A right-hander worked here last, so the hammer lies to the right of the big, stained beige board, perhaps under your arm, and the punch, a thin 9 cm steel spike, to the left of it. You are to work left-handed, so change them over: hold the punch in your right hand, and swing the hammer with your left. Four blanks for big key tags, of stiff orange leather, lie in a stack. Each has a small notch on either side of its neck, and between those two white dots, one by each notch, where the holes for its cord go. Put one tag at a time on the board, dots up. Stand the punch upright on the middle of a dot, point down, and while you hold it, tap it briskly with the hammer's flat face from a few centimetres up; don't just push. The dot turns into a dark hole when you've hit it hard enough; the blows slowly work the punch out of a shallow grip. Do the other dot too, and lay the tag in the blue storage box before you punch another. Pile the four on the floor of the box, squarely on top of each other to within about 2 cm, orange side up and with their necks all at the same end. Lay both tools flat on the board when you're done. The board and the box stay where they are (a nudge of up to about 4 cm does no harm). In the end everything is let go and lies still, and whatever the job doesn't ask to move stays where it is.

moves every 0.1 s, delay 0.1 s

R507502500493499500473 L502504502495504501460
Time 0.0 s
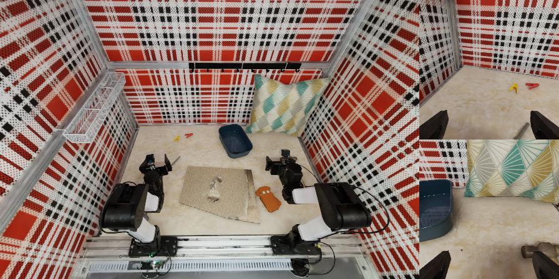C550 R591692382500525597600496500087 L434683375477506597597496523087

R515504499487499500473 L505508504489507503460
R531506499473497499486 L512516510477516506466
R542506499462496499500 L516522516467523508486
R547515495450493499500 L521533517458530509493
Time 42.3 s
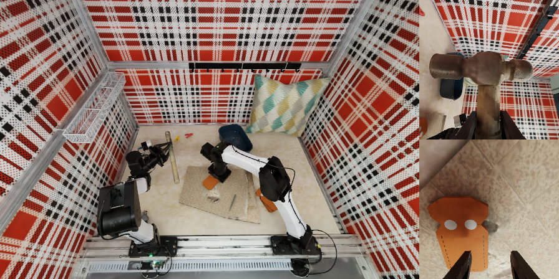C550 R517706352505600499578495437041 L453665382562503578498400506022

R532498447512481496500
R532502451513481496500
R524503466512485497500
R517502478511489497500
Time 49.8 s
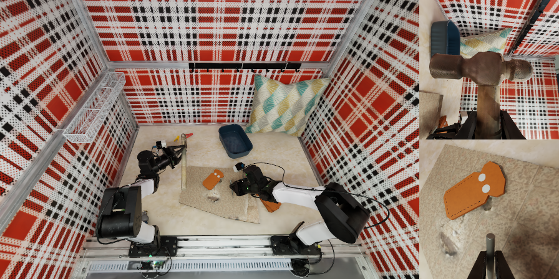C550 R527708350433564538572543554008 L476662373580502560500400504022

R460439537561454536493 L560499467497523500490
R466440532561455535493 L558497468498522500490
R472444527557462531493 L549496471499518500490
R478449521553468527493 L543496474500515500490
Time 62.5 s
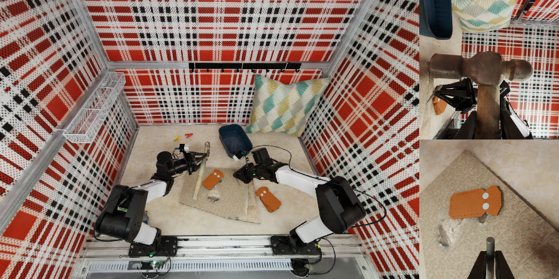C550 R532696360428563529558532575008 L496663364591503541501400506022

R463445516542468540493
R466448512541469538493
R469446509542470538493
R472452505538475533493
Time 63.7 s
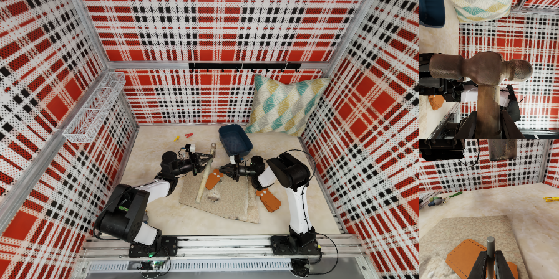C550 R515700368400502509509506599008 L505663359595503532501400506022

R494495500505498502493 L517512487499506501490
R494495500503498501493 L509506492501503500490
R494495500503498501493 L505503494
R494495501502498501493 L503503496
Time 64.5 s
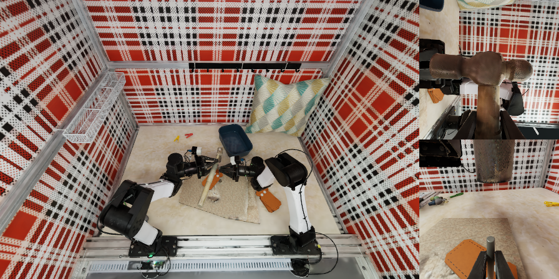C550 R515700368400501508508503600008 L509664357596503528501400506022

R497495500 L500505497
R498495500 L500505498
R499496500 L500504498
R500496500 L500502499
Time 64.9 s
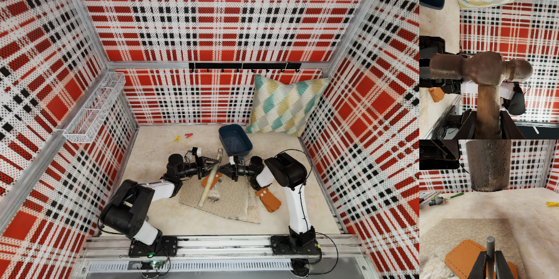C550 R514700368400501508508503600008 L509665356596503527502400506022

R500496500
R500496500
R500496500
R500496500
R500496500
R500496500
R500496500
R500496500
R500494500505500502493 L496501501
R501492500508500503494 L493502502
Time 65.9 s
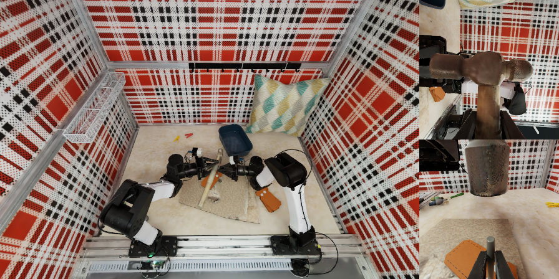C550 R514699368400500508508502600008 L509666356596504527502400506022

R498493501507500503493 L493502502
R496496501504500502493 L495501502
R494501501500500500493 L497500501
R494507500497500499493
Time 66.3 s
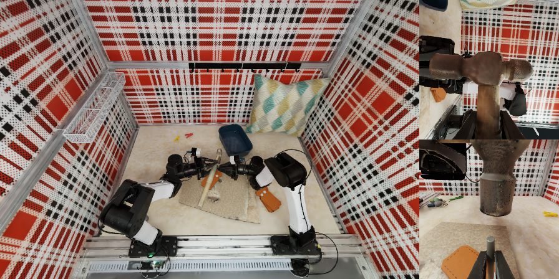C550 R512696368400497506507495600008 L508666357596504528502400507022

R497510501495501498493 L498499499
R499513503493502497493 L498499499
R501514504493502497493
R501514504493502497493
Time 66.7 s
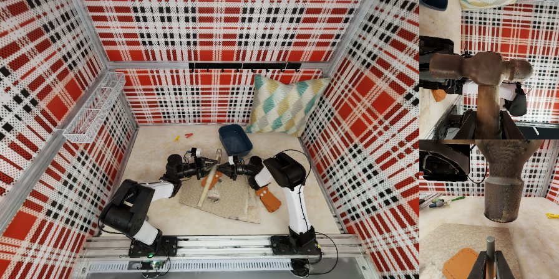C550 R511696367400497506506497600008 L508666356596504527502400506022

R501512503494502497493
R501511503495502498493
R501510503495502498493
R501509503496502498493
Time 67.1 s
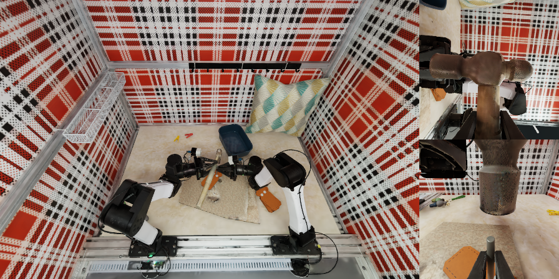C550 R511697367400498506506498600008 L508666356596503527502400506022

R501509503496502498493
R501508503497501498493
R501507502
R501505501
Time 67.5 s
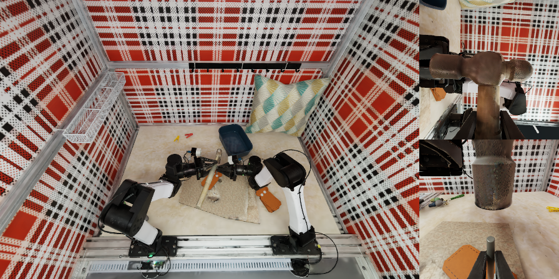C550 R512699368400500507507501600008 L508666356596503527502400506022

R501503501
hold
hold
hold
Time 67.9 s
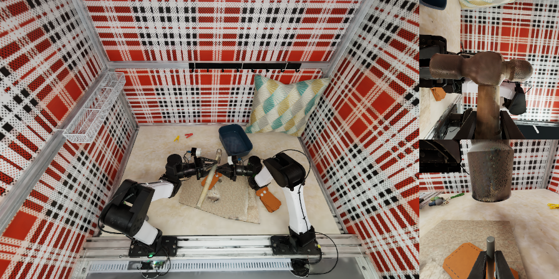C550 R512700368400501507507502600008 L508666356596503527502400506022

R500502500499500500493 L499499500503500499490
R500504500497500499493 L498497499505500498490
R500507499495500499493 L498496499506500498490
R500509499494500498493 L499493499506500498490
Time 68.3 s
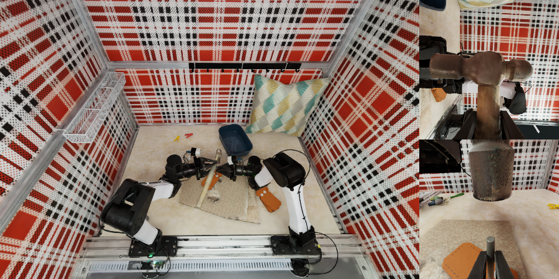C550 R511700368400501507507502600008 L507667356596502527501400504022

R500509499494500498493 L500528497501501499490
R501508499494500498493 L499564496496501501490
R501508499494500498493 L499561496494501502490
R501508499494500498493 L499533496496500501490
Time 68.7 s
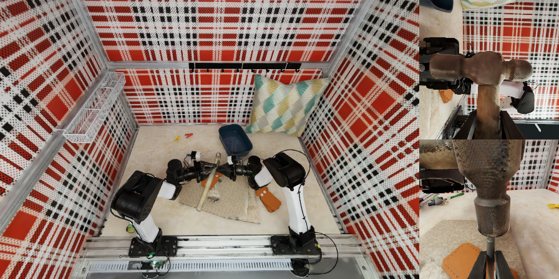C550 R511700368400501507507503600008 L508678355597500525500400500022

R500500500500500500494 L500500500500500500490
L500500500500500500490
hold
hold
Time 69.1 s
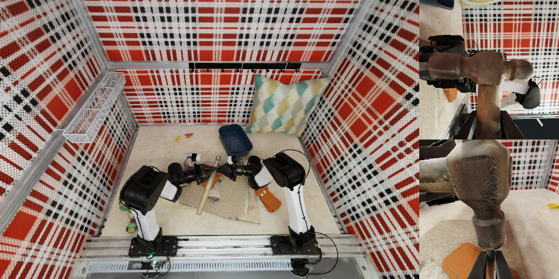C550 R511700368400501507507502600008 L507678355597499525500400498022

R500494499504500502493 L499474503495498502490
R501489499508500504493 L499448505490497503490
R497487502509500504493 L495449509491497502490
R493487504508500504493 L491463514494498501490
R489490508505500503493 L487499517491498502490
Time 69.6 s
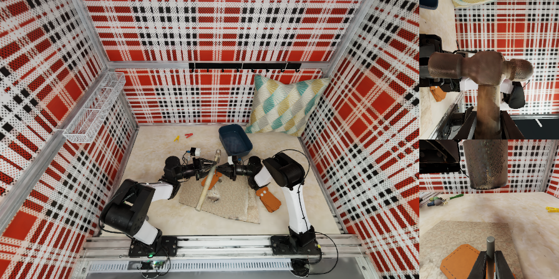C550 R511698369400498507507498600008 L506660356596497527499400495022

R486494508 L486521516487499504490
R488499505499500500493 L493518509490501502490
R492504502496500498493 L499509503494502501490
R496507500494500497493 L503501499498503500490
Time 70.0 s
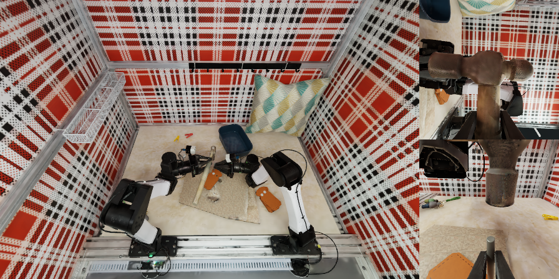C550 R508697371400497507507496600008 L502667360595504530502400506022

R497507500494500498493 L503497499499503500490
R497504500496500499493 L503497499
R497501499 L503497500
R498500499 L502497500
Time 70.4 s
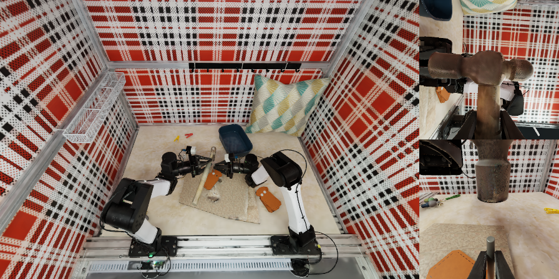C550 R508699372400499508508500600008 L502667360596504529502400506022

R498500498 L502497500
R498500498 L502496501
R498499498 L502496501
R498499498 L502496501
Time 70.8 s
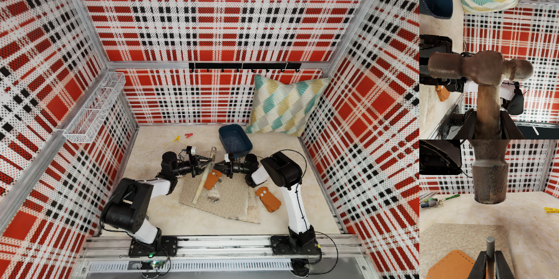C550 R508699372400500508508500600008 L502667360596504527502400507022

R498500498 L501498500
hold
hold
hold
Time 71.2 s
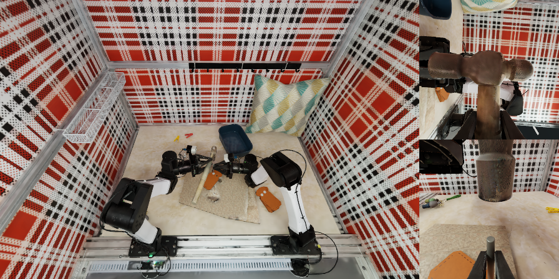C550 R507699371400500507507501600008 L502667360596504527502400507022

hold
R500502500498500499493 L503498499503500498490
R500505500497500498493 L505496497506500497490
R500508500495500497493 L505495498507500497490
R500509500495500497493 L503495498506499497490
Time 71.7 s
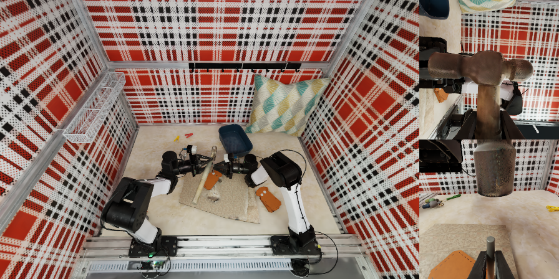C550 R507700371400500507507502600008 L503666360596502526501400504022

R500509500495500497493 L500532498500498500490
R501508499495500497493 L498569497495498502490
R501508499495500497493 L498568495493498502490
R501508499495500497493 L497544493495498502490
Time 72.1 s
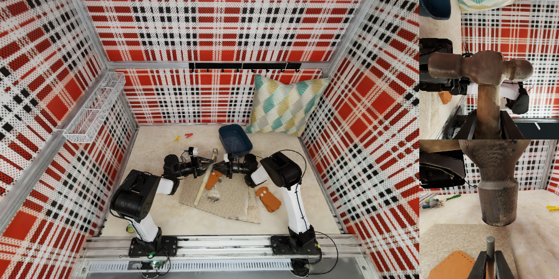C550 R507700372400500507507503600008 L504678360597501525501400503022

R501498498502500500493 L498482497496497501490
R501487498509500504493 L498449499493497502490
R501488499508500503493 L499452500494497502490
R501488498508500503493 L499466502498498501490
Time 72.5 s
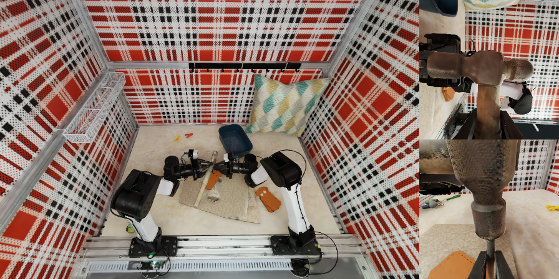C550 R507699372400499507507501600008 L504665359597501526500400501022

R501491499506500502493 L500500502494498502490
R501492499506500502494 L500523502488498504490
R501492499505500502493 L499520501491498503490
R501493499505500502493 L499514501494498502490
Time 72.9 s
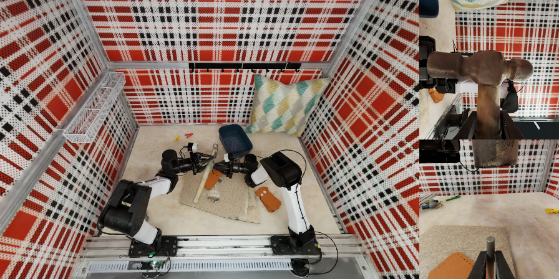C550 R507698372400499507507500600008 L504662360597502526501400504022

R501494499504500502493 L499510500497498501490
R501496499503500501493 L499507500
R501498499 L500504499
hold
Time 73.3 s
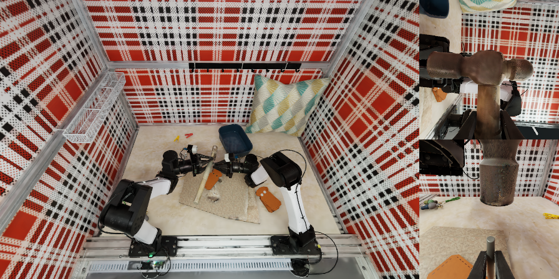C550 R507697372400497507507496600008 L503665360596504528502400508022

L501498499
L500497499
L500497499
L500497499
L500497499
L500497500
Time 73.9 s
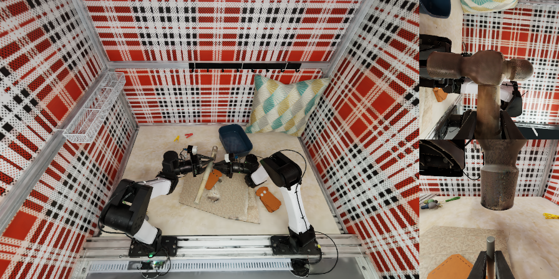C550 R507697371400497507507496600008 L504666360596504528502400508022

L500498500
hold
hold
hold
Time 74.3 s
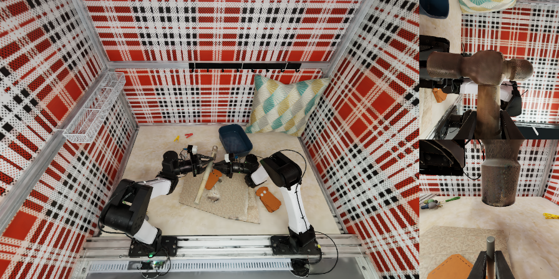C550 R507697371400497507507496600008 L504665360596504528502400507022

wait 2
L494500503500498500490
L488499507499496500490
R508497498498502498493 L472498517500491500490
R516495496495504495493 L459497525500486500490
R527492493489510489493 L449496530500483500490
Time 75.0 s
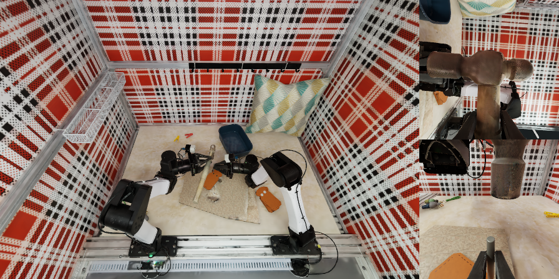C550 R508698369400500508508500600008 L497665364594504535501400507022

R535490495485516484493 L447495530500482500490
R534500496477523477493 L447494526500482500490
R530515496470527471493 L446494524500481500490
R528533494464530466493 L445494522500480500490
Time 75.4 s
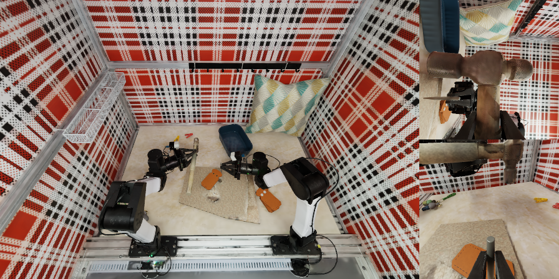C550 R519689367405517525527510596008 L480665373585504553500400507022

R529545489459532463493 L443496520500479500490
R530550484456533462493 L443498519499479500490
R533545485457534462494 L443499518499478499490
R536537485458535462494 L454497514500482499490
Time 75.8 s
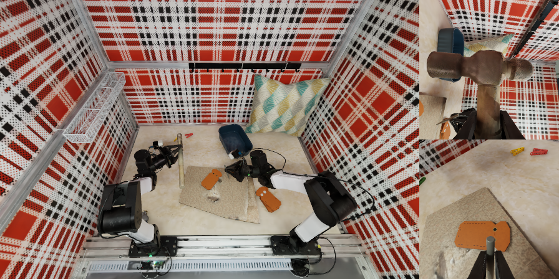C550 R524696363426557536559527577008 L461665380571504571499400507022

R539532483459536462494 L465497510500486499490
R541530479460536462494 L481497505500492500490
R542533476459536461494 L491497502500496500490
R543538471458535461494 L495497501
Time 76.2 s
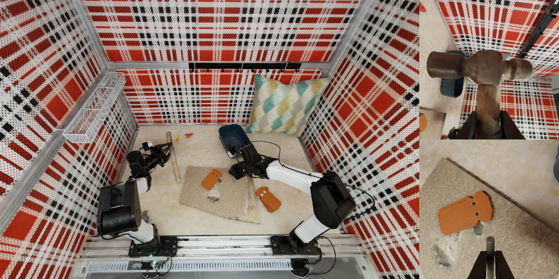C550 R531699362461587530586524544008 L454665382563504577498400507022

R543536468459534461494 L496497501
R537536471469526469494 L496497501
R530536475478518477494 L496497501
R522531479487510485493 L496497501
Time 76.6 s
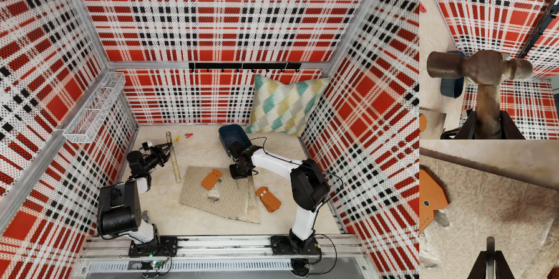C550 R538708357492599507599507515008 L454665382563504578498400507022

R513525487492506491493 L497497501
R508520491495503493493 L498497500
R506518493496502495493 L499496500
R505515495497501495493 L500496500
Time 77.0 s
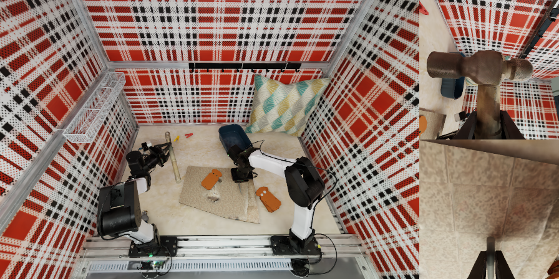C550 R540712355497600502599503510008 L453665382562505578498400508022

R505512495497501495493 L500497500
R504511495497501495493
R505511494496501495494
R505511494496501495493
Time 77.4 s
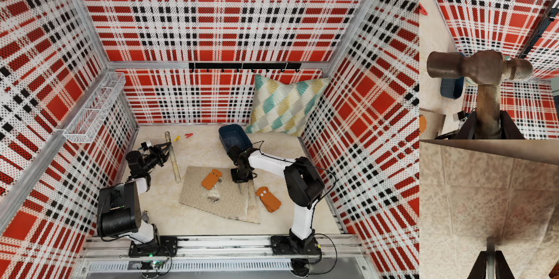C550 R540713355498600503599502510008 L453665382562505578498400508022

R504508495497500496493
R503503497498500497493
R502500498
R501500498
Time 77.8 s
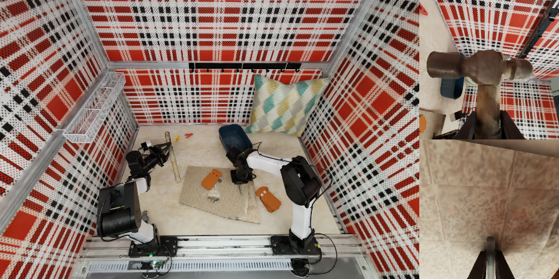C550 R541715354500600501600500510008 L453665382562505578498400508022

hold
R501500499499500500540
R500500499499500500540
R500500500500500500540
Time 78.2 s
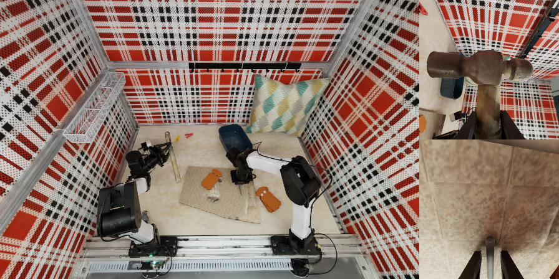C550 R542715353502600500600498510046 L453665382562505578498400508022

R499499502501500501537
R498499502501500501530
R498500502501500502512
R498500502
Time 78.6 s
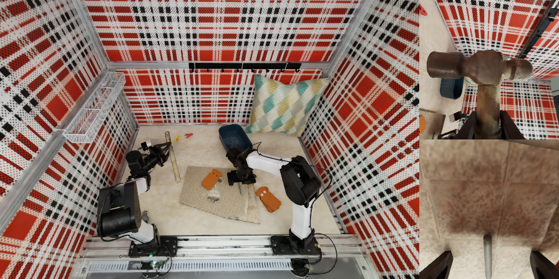C550 R542715353502600500600498510082 L453665382562504578498400508022

R498500501
hold
hold
hold
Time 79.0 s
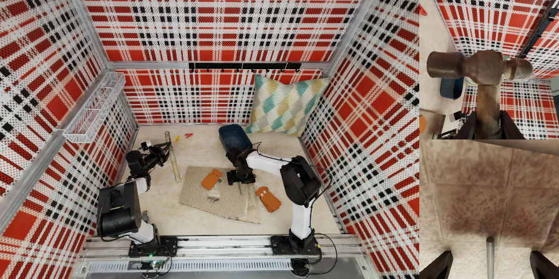C550 R541715354501600501600499510082 L453665382562504578498400508022

R501491499
R501483499
R496468500502503499500
R490453502504506499500
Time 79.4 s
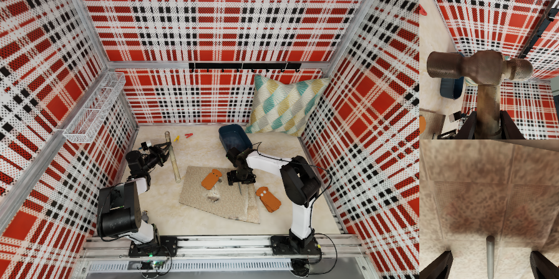C550 R541714353502600499600498509082 L453665382562504578498400508022

R472456507512517497500
R459465507518526495500
R450479507522535492500
R448490511523541491500
